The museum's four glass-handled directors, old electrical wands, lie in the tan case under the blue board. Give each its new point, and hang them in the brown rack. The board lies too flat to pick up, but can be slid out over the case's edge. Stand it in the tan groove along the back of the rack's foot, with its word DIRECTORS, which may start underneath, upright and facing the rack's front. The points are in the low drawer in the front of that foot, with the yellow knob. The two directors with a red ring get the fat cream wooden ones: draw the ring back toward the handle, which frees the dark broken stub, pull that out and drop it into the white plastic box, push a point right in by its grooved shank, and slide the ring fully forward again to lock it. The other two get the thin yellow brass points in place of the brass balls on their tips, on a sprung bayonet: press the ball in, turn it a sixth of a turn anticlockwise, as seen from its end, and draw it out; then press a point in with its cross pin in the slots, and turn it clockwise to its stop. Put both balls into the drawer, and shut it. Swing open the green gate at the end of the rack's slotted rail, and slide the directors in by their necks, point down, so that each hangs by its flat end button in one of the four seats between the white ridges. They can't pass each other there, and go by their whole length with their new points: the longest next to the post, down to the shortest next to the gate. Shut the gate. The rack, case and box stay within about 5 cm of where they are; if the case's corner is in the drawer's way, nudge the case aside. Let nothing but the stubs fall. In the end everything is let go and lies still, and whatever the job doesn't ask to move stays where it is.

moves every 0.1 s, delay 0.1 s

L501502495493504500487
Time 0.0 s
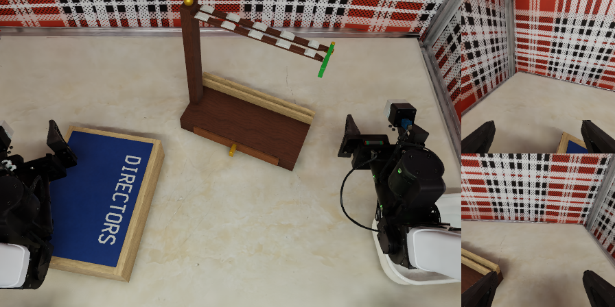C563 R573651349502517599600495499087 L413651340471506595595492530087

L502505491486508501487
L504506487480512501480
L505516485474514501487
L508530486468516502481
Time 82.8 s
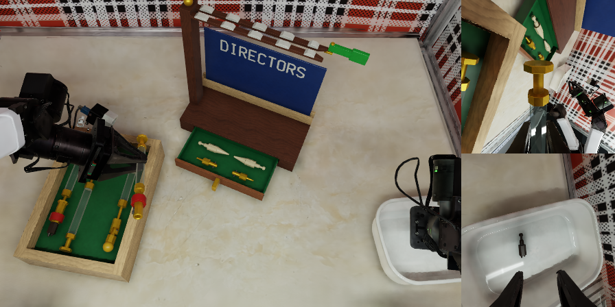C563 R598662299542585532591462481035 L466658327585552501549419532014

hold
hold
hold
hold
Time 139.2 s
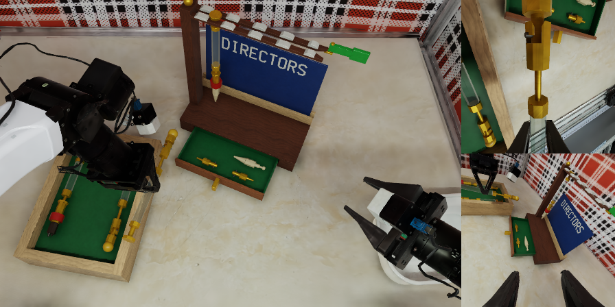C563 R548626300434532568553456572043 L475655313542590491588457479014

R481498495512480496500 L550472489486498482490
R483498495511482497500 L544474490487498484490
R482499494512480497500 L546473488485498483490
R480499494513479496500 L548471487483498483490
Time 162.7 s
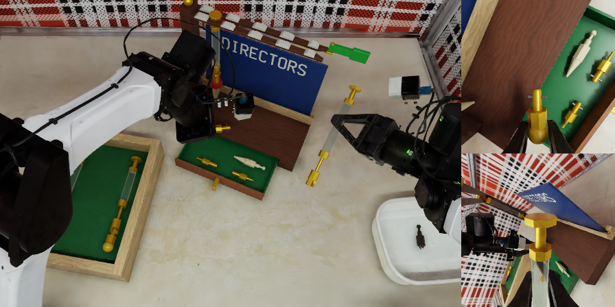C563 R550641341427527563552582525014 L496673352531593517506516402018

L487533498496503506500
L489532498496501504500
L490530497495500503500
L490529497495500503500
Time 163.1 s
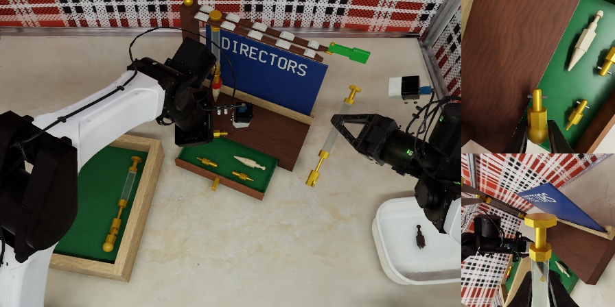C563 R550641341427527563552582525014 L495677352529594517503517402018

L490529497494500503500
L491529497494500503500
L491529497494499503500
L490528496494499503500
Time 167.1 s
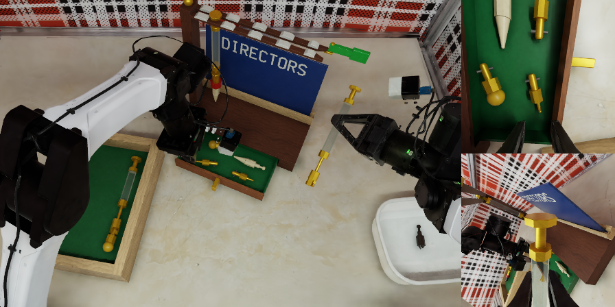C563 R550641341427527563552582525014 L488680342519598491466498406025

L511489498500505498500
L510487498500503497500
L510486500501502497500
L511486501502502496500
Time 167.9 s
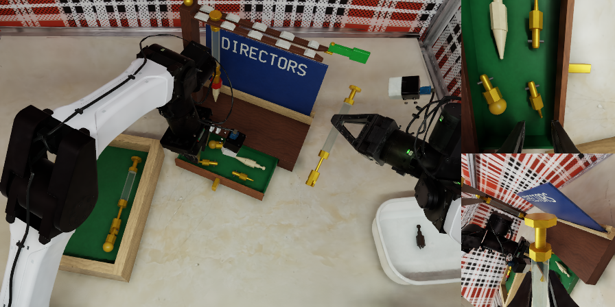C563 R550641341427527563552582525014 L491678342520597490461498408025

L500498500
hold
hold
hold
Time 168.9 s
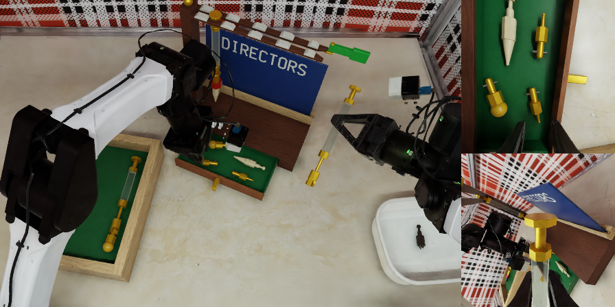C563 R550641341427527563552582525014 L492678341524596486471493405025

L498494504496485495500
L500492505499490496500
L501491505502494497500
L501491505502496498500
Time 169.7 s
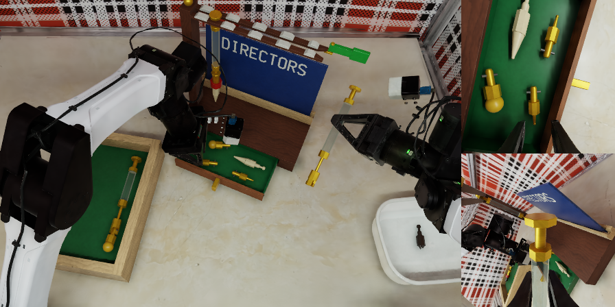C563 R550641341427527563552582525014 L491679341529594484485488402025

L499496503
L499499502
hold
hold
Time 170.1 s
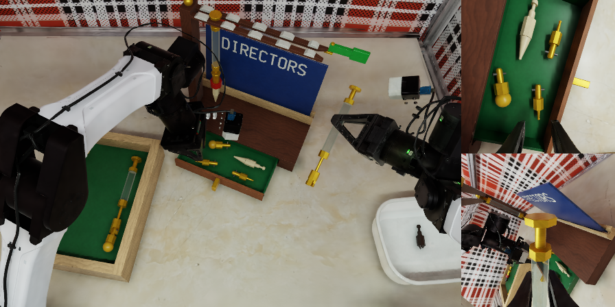C563 R550641341427527563552582525014 L491677342531594487486491401025

hold
L500502499
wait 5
L501508499
L502514499499499501500
L502514499
L504514499
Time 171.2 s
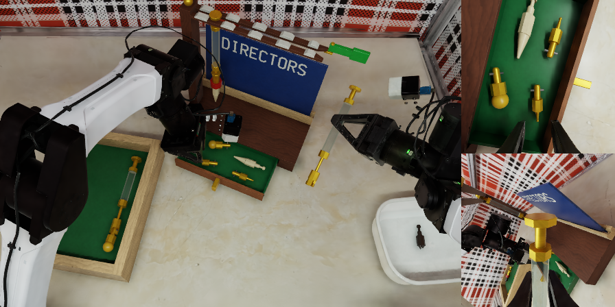C563 R550641341427527563552582525014 L491679342531594486487490401025

L504515499
L504517498
L504516499
L505516498
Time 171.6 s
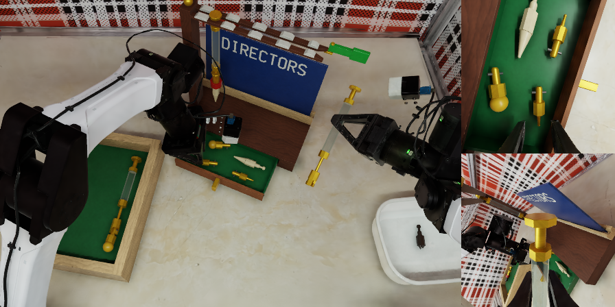C563 R550641341427527563552582525014 L491681342532594487488491401025

L506517498
L506518496
L505517496
L504516495
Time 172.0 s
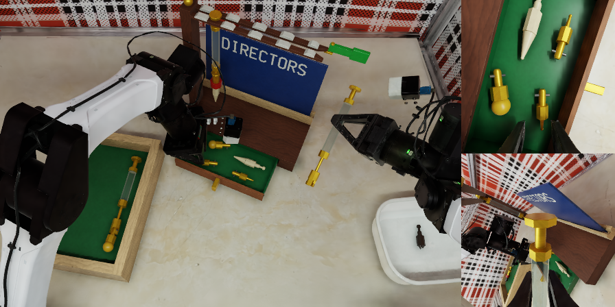C563 R550641341427527563552582525014 L492682342532594488488492401025

L503515496
L503515496
L503515495498501502500
L503515495497501502500
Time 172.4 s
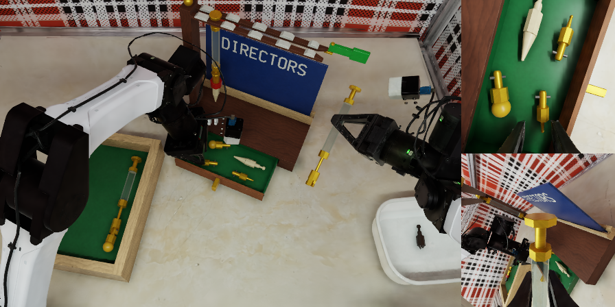C563 R550641341427527563552582525014 L492682343532594489488492401025

L502513495498501502500
L501509497
L499503499
L498501499
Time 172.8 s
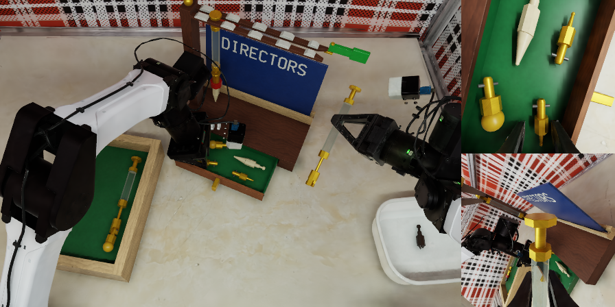C563 R550641341427527563552582525014 L493685342532594487487491401025

L498501499
L498501499
L498502499
L498501499
L498501499
L498501499
L498501499
L499501499
L498501499
L499501499
L499501499
L499501499
L499501499
L499501499
L499501499
R497489493502504505490 L499500498
R493478486504509510490 L499499497
R491467480507513514490 L499499497
R489456480510514517490 L499499497
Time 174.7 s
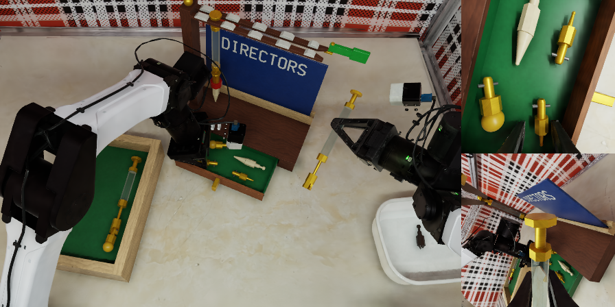C563 R549640337429524566549584522014 L493685342531594487487491401025

R492450485511516518490 L500499497
R493450488510517519490 L499499497
R493450492510517519490 L499499497499500500495
R494449496511517518490 L499499497499500500495
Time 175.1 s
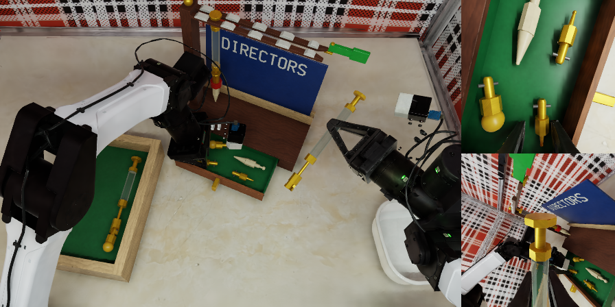C563 R542626329434504575536589527014 L493686342531594488487491401023

R500461501509516515490 L500498497499500500492
R501461503509516514490 L500498497499500500492
R500457503510516514490 L500498498499500500492
R499457501511514513490 L501498499499500499494
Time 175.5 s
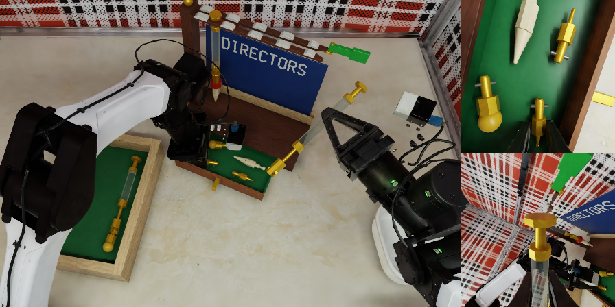C563 R538617329443492582528592529014 L493686341531594487487491401014

R504462501510511510490 L501498499499500499495
R510467503509510507490 L501498499499500499495
R510473503507507505490 L501487499500500499495
R507477501506505504490 L501477500500500499506
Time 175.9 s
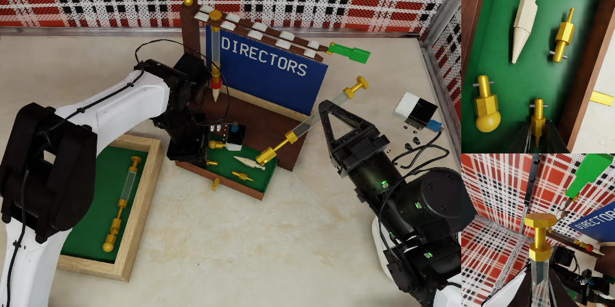C563 R538613329449486585526592530014 L492686341530594486487489401013

R504478500506503504490 L502463499500499498500
R503479499506502504490 L502449498500498497500
R502481499505501503490 L503451500501498497500
R501487499503501502490 L505446493499495492500
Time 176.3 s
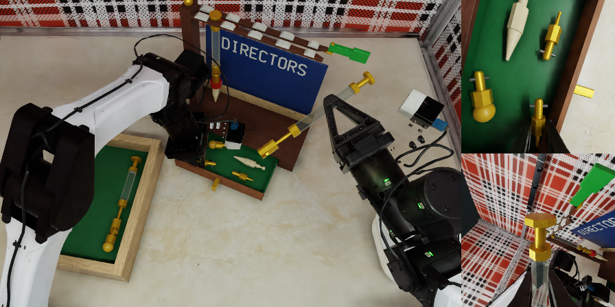C563 R538609329452482586524591533014 L491681339528594482489484402013

R501494499 L507442486497492488500
L510444487498491486500
L511444484497490484500
R500502499 L512446483496488483500
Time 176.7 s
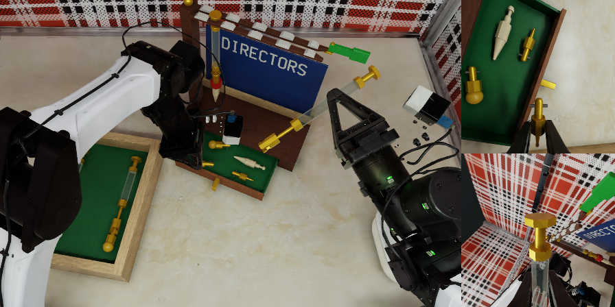C563 R539607329452480586524591534014 L491669332533591477495477403013

R500503500 L511452485496489483500
R500503500 L512450484496488482500
R499504500 L513447484496487481500
R499504500 L513450486497488482500
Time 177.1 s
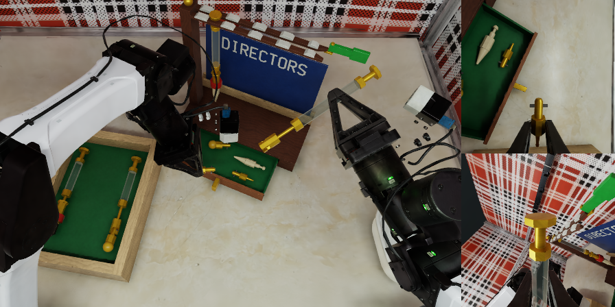C563 R539607329453480586523591535014 L492661323543586472504467406013

R500504500 L513447487497488481500
R500504500 L513446485496487481500
R500504501 L512451487496488482500
R499504501 L512448486496488481500
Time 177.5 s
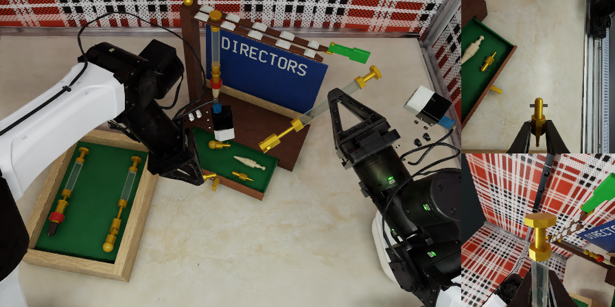C563 R539607329453480586523591534014 L493651314554579470512458410013

R500503501 L512446485496487480500
R500503501 L512450488497488481500
R500503501 L513447487498488480500
R500502500 L514445488498488480500
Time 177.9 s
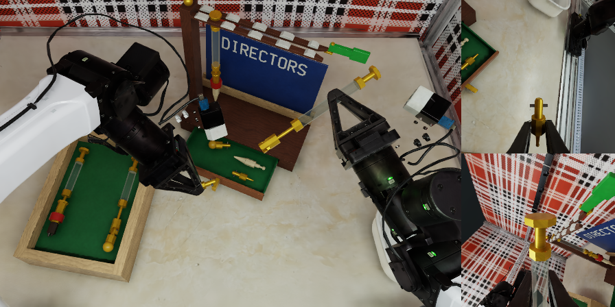C563 R539607329452480586524591534014 L493641307564570470519448417013

L513451491499490481500
L520454500501492483500
L526459507503495485500
L525466511505497487500
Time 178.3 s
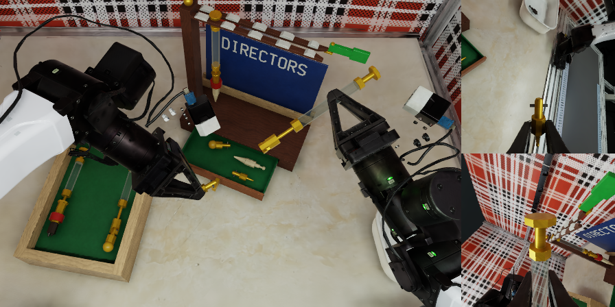C563 R539607329452481586524591534014 L495634303571564472523440423013

L525467515507498488500
L524468519508499488500
L523470519508500489500
L521473518508501489500
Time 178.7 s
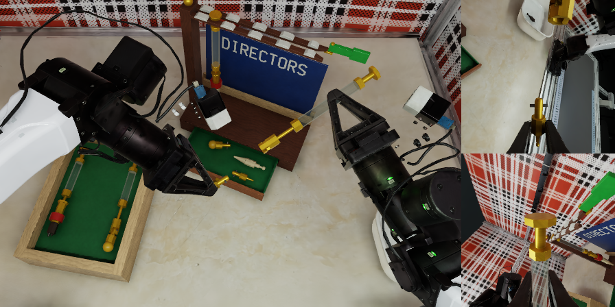C563 R539607329452481586524591534014 L499631303573562473524439425013

L519475516508501490500
L519474515509501490500
L517474514509501490500
L517475515509501490500
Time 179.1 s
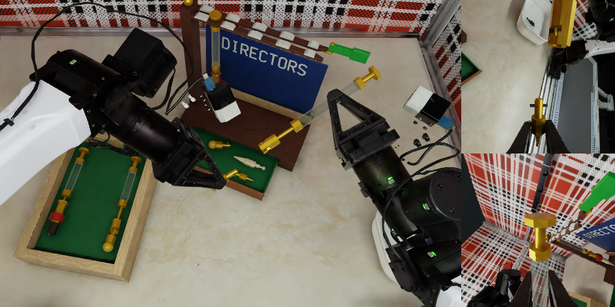C563 R539607329452481586524591534014 L502629305573562472524438425013

L517476516509500490500
L516477515508500490500
L514478513509501491500
L512477513509501490500
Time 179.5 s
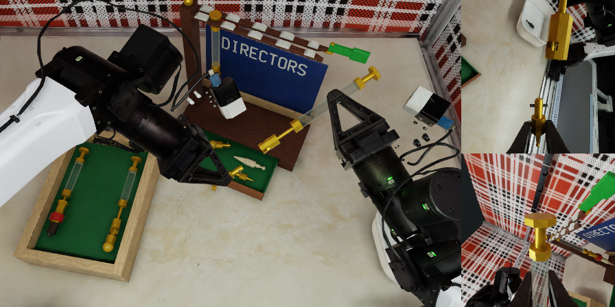C563 R539607329452481586524591534014 L504629306574562472524438426013

L511478512509501490500
L510479512509501491500
L510479512509501491500
L509481511508501491500
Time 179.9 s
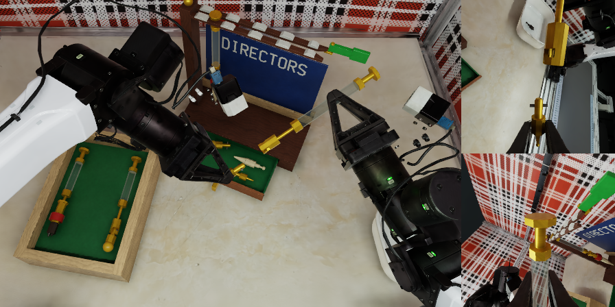C563 R539607329452481586524591534014 L505627307575561474523439424013

L507487508506501493500
L504493505504501495500
L502495503503500497500
L501497502
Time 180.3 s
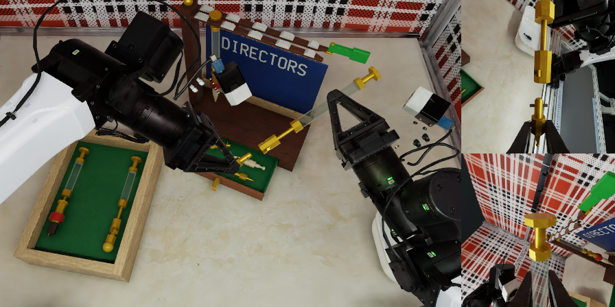C563 R539607329452481586524591534014 L507624309578558476519441421013

hold
hold
L498500499
L498500498
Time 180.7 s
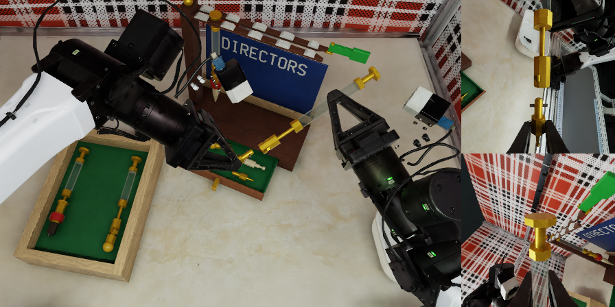C563 R539607329452481586524591534014 L507623309579557477518442420013

L498500498
L499500498
L499500498
L499500498
L498500499
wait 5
L503500500
L506499501
L508498502
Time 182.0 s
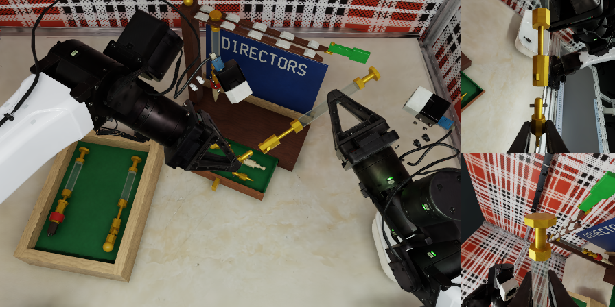C563 R539607329452481586524591534014 L507623309579557477518442421013

L510498503
L513497504
L512497506
L510500507
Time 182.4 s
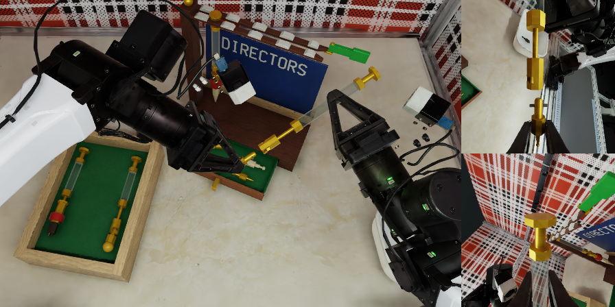C563 R539607329452481586524591534014 L508622308579557476518442421013

L508503508
L507505508
L507505508
L507505508
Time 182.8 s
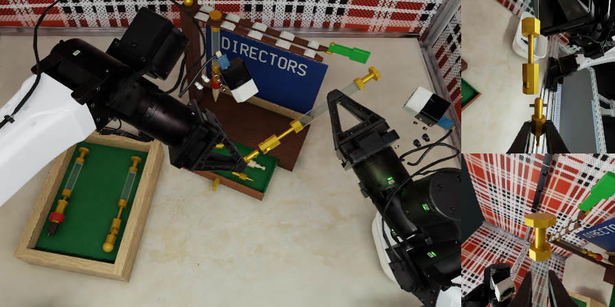C563 R539607329452481586524591534014 L509621308579556476518442421013

L505504507
L503503504
L501500502
hold
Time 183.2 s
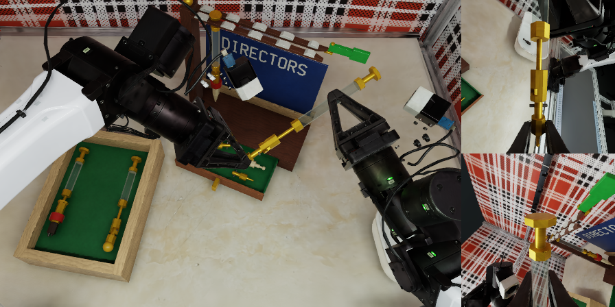C563 R539607329453481586524591533014 L511623310579557477519442421013

hold
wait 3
L501499501
L503498501
L505498502
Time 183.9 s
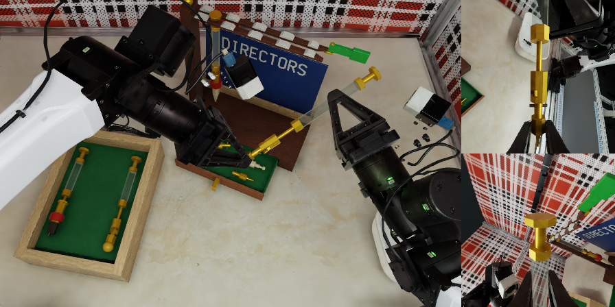C563 R539607329453481586524591534014 L511622310579557477519443420013

L507497503
L506498504
L504499502
hold
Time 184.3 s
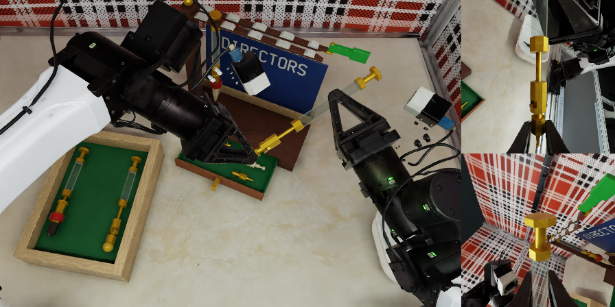C563 R539607329453480586524591533014 L513621311579557477519443420013

hold
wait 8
L503498501
L506497503
L509495504
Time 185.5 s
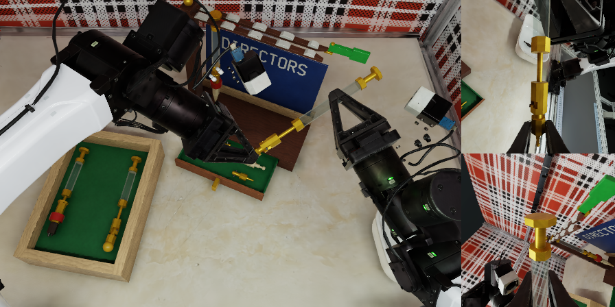C563 R539607329453480586524591533014 L513621312578558477519442421013

L510495505
R498501500 L510495505
R496501499 L511494505
R495501499 L510494504502501498500
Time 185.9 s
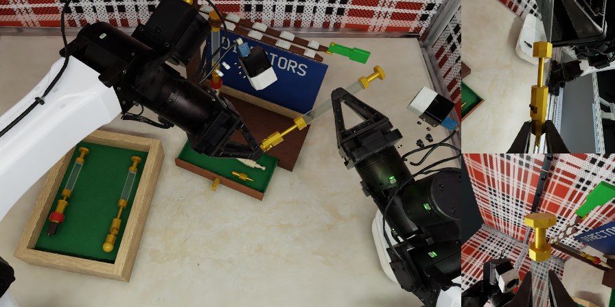C563 R540607330455481587525591533014 L515621313577559476521441422013

R495500498500497500490 L510494502503502497500
R494500497500496500490 L509494502510499500500
R493500497501496500490 L509494502517496503500
R493499497501496500490 L509493502523494505500
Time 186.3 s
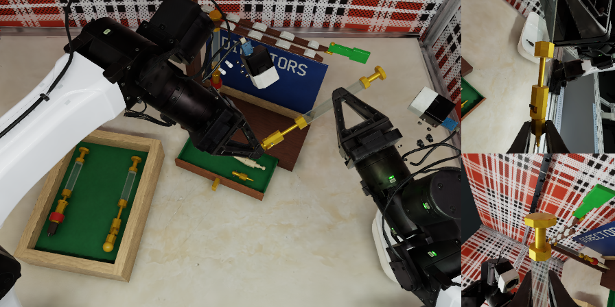C563 R541608330456482588526591532014 L515622313575562477524442422013

R493496496501496501490 L508490501526492506500
R493494495502495501490 L508489501527491505500
R493494496502496501490 L508489501527491505500
R493494496502496502490 L508488502526491505500
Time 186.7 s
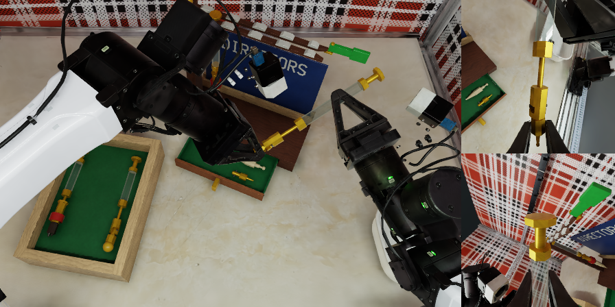C563 R541609330456482588526591532014 L515623313567574497536464414013

R495494496502497502490 L509488503526491505500
R495494497502497502490 L509488503527492504500
R495494497502497502490 L509488503527492504500
R495494497502497502490 L509487503527492504500
